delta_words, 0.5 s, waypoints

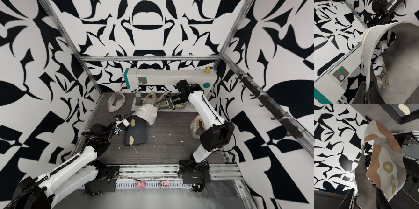R 14 467 365, -93 32 -17, 32 54 -78, 30. L -138 481 311, 77 -21 61, 58 65 -50, 6. Camera 802, 0 78 62, 100 -1 0

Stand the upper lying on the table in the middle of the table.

R left 11 up 11 near 2 tipnear 6 ccw 1 tipleft 2 open 1 L right 19 near 4 tipaway 3 cw 4 close 6
